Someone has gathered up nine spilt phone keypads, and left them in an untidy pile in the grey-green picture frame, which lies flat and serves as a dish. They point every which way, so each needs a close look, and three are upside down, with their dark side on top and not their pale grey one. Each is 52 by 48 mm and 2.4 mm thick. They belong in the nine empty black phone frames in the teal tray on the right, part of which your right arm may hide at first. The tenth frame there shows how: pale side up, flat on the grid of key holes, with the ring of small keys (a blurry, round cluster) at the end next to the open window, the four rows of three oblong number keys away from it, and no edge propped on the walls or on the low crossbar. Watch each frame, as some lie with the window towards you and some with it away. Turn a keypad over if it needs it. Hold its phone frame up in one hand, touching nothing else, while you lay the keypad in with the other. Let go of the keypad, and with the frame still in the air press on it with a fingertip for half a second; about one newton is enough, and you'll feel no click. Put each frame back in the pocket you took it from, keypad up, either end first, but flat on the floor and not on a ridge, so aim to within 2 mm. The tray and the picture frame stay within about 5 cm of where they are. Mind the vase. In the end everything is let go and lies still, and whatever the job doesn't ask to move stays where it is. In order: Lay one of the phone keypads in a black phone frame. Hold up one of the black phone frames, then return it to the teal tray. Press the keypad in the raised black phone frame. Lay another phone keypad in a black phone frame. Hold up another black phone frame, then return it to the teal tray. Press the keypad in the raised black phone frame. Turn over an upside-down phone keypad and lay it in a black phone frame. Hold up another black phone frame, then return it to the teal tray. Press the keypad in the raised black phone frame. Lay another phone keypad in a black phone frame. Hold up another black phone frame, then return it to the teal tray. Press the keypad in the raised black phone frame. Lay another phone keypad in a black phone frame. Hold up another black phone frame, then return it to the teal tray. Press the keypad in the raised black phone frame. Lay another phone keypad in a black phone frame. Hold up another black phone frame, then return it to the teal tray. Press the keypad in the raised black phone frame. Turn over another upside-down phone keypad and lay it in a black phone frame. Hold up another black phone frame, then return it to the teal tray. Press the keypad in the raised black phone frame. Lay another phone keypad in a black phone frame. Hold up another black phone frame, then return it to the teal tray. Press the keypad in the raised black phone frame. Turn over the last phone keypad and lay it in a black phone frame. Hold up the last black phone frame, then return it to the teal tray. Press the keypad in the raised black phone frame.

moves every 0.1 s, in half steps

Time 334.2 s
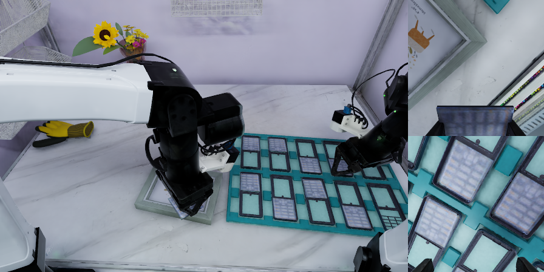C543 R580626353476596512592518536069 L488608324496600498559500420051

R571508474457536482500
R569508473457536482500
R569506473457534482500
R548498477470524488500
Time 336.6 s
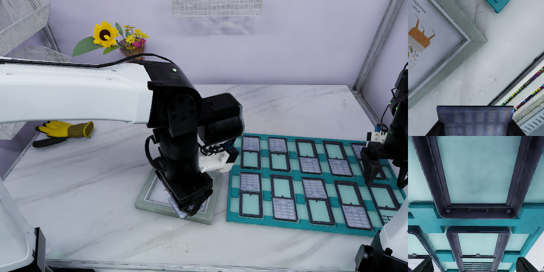C543 R603633347493595468599503487069 L488608324496600498560501420051

R500494496
hold
hold
hold
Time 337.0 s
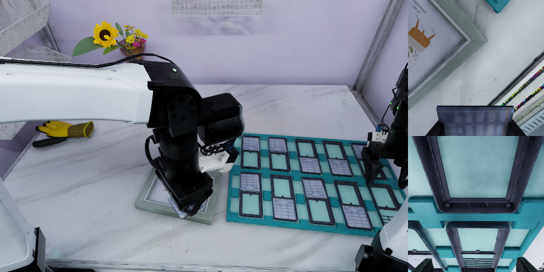C543 R603633346493594467599503487069 L488608324496600498560501420051

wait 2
R502510501499498497500
R503518502
R503520502
R501524503
R499524502
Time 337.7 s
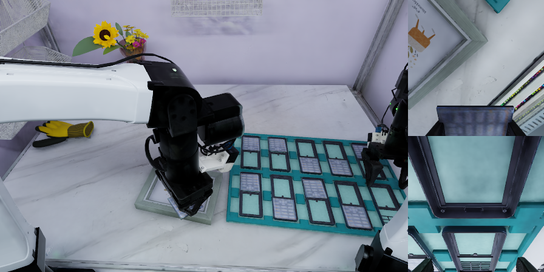C543 R604634346494594467599502487069 L488608324496600498560501420051

R497522501
R497522498
R497520498
R497520498
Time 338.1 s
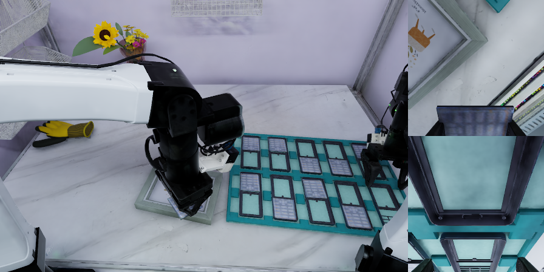C543 R604635347494594468599502487069 L488608324496600498560501420051

R497522498498500499500
R498524496
R498524496
R497524498496498500500
